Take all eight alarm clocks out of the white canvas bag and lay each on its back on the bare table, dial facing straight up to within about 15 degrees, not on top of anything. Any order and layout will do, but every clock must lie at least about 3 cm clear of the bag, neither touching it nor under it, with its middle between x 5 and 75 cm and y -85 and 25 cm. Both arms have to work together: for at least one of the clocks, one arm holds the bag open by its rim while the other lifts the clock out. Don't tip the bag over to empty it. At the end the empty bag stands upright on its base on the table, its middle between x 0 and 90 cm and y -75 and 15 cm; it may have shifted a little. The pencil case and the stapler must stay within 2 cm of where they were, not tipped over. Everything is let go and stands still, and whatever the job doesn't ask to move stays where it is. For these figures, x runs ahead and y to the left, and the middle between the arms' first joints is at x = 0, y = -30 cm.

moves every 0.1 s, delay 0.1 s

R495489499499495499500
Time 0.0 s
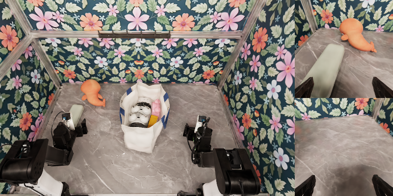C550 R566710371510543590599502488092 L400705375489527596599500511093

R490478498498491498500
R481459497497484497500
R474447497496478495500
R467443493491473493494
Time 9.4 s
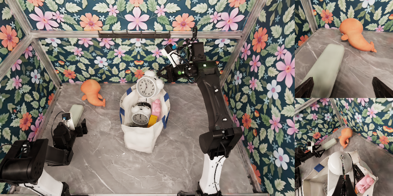C550 R511635393421548537555531577003 L400705375489527596599500511093

R524474538495521518497
R532468554494528524497
R536482567492532525497
R537499576489534524497
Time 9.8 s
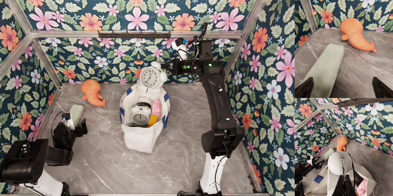C550 R519628402423539550563545563003 L400705375489527596599500511093

R534531575486532518497
R532554571484531512497
R529568560485528507497
R526570552487526503497
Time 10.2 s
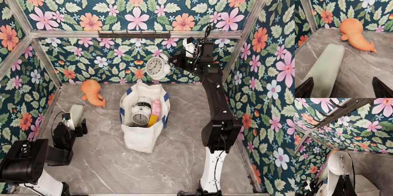C550 R528639421433537564569564535003 L400705375489527596599500511093

R524571545489524501497
R523571543491522499497
R522573539491521498497
R521575537491520498497
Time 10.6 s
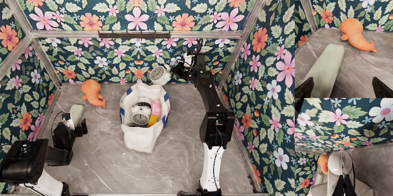C550 R533664432446549568572569508003 L400705375489527596599500511093

R519575532490519497497
R517574529490518497497
R513560522494514497497
R511547517498511497497
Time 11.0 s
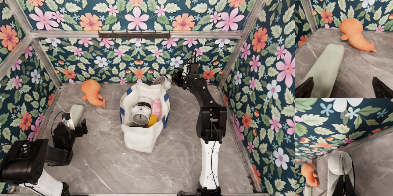C550 R539693439458562566573567484003 L400705375489527596599500511093

R507531513503508498497
R505520512505505498497
R507515512506504498497
R510516509505503498497
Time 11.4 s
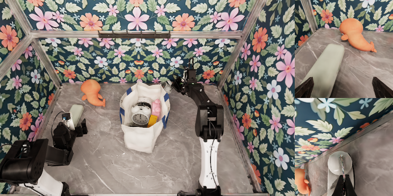C550 R540701439461563567572566480003 L400705375489527596599500511093

R516520506504503497497
R519524502502503497497
R525528499500503496508
R529531496498503495500
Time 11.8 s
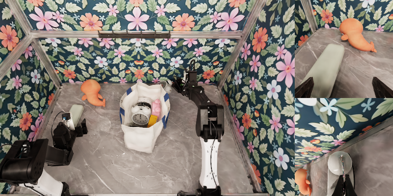C550 R540702441458557570570570485003 L400705375489527596599500511093

R528538496497504493500
R524541496497503493500
R517543498498503493500
R512547498497502493500
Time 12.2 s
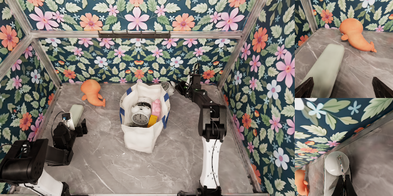C550 R546706440458556571569571485004 L400705375489527596599500511093

R511550498496503493500
R511553497495503493500
R511550495494503493500
R511546494493502493500
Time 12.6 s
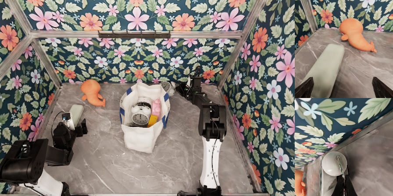C550 R548711441458554573569571487004 L400705375489527596599500511093

R511542493493502493514
R511539493493502493505
R510536493493502494521
R509530495494502494516
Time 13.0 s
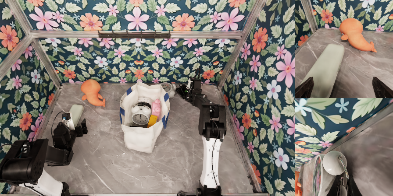C550 R549714440459556572570570485015 L400705375489527596599500511093

R507526496495502494512
R506526496495502495500
R506526496495502495500
R506526496495502495500
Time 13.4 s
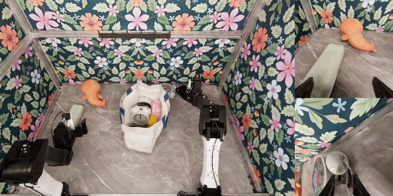C550 R549715440460556572570570485029 L400705375489527596599500511093

R505524496495502495500
R504517496496502497500
R502510497497501498500
R501507497
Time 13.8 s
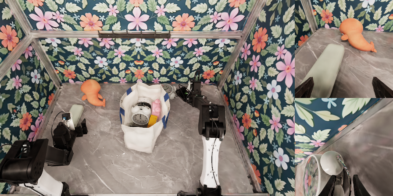C550 R551719440463559571573567483029 L400705375489527596599500511093

R500506497
R500505498
R500504498
R499502499
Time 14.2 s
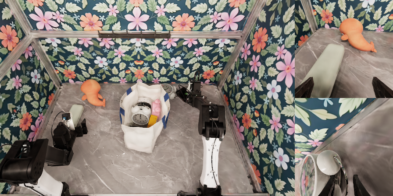C550 R551721439463560571573566482029 L400705375489527596599500511093

hold
hold
R503497494
R506496488
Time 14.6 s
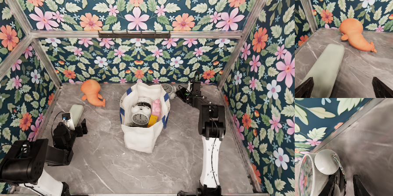C550 R551722439463561570573566481029 L400705375489527596599500511093

R508490482
R511481478
R514469476
R515458479
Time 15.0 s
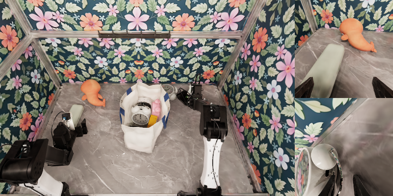C550 R553723433463562569573566480029 L400705375489527596599500511093

R510439482504496498500
R503423484507492496500
R489407482511482492500
R478401477513475488500
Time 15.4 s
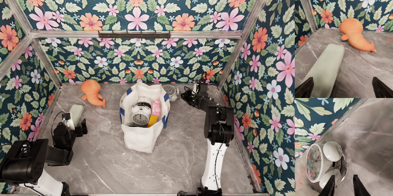C550 R557710427463564568576562482029 L400705375489527596599500511093

R469401473514469486500
R463401471515466484500
R454404466514464483500
R447409462513462482500
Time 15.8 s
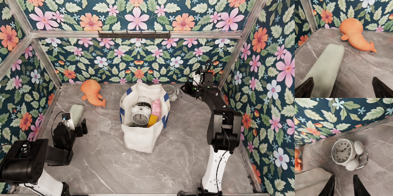C550 R551688422456562565585552507029 L400705375489527596599500511093

R443416457513461482500
R442422453513461482500
R437436447512460481500
R432445443513459480500
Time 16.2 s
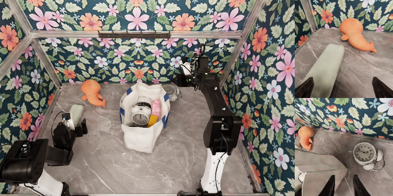C550 R535666414446564555584532544029 L400705375489527596599500511093

R428469441512458479500
R428491443511458478500
R434518449510459478500
R439531457511460478500
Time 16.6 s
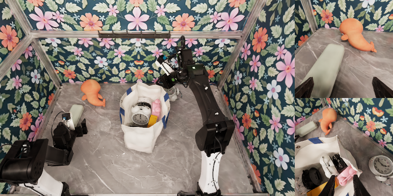C550 R511656398439569539561509579029 L400705375489527596599500511093

R452541469511464482500
R462548478510468485500
R477548488509473489500
R483541497510476492500
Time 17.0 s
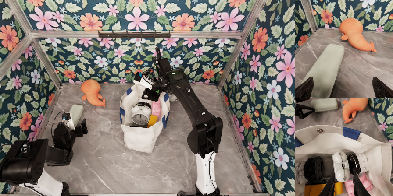C550 R494670387441578522527494596029 L400705375489527596599500511093

R490521502509484497500
R493505503507490499500
R494494501505494501500
R494491499504496502500
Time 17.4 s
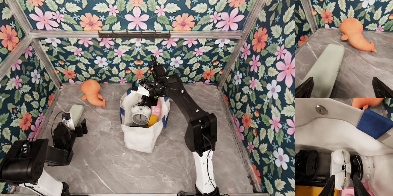C550 R493680387443580517512488599029 L400705375489527596599500511093

R495491499503498502500
R495491499502498502500
R495492498
R496492498
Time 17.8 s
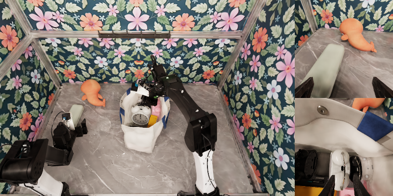C550 R492680388443580517510486598029 L400705375489527596599500511093

R497493498
R499495499
R499497498
R500498498
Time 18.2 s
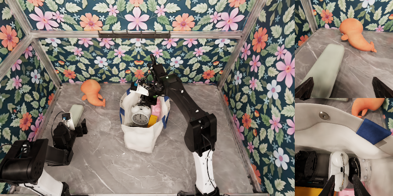C550 R491678388442579518510485598029 L400705375489527596599500511093

R500500498
hold
hold
hold
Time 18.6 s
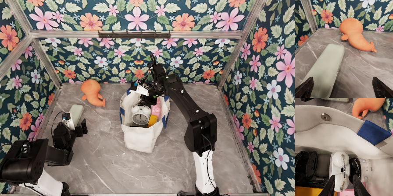C550 R491678387441579517510485598029 L400705375489527596599500511093

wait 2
R499509502
R498518504
R496527505
R496534506
R495533507
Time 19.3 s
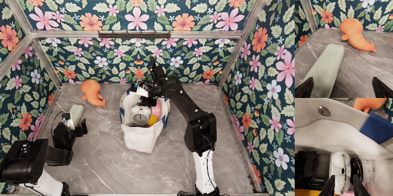C550 R491682388442579517509486599029 L400705375489527596599500511093

R494531508
R495523507
R496517505
R497513503
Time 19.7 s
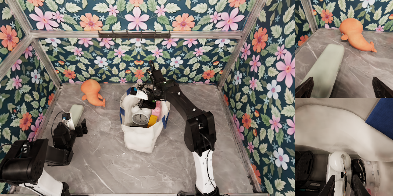C550 R490688389441579517509485598029 L400705375489527596599500511093

R498511501
R498512500
R499513499
R499511499
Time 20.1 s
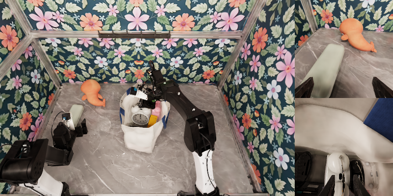C550 R490688390441579518509484598029 L400705375489527596599500511093

R499508500
R500504501
hold
hold
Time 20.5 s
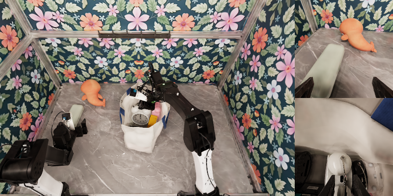C550 R489691389441579517509485598029 L400705375489527596599500511093

hold
R501500500500500500470
R501499500500500500470
R501500500500500500488
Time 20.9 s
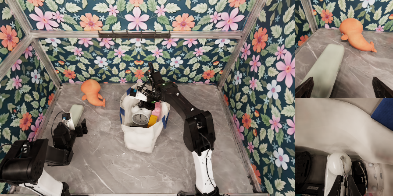C550 R489691389441579517509486598007 L400705375489527596599500511093

hold
R501491501
R501483502
R503471502500502502497
